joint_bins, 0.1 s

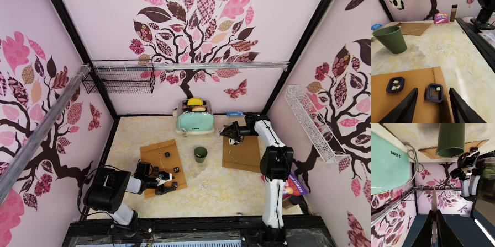R joints 2 138 126 -81 -79 87, 457 -122 210, -4 98 -19, -100 -4 0, 9. L joints -5 94 16 21 61 55, 219 139 35, 19 -89 -42, -98 -18 -5, 59. Camera -85 39 907, 65 5 -76, 8 -100 0

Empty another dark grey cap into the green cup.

128 128 128 128 128 128 0 127 131 127 131 127 126 165
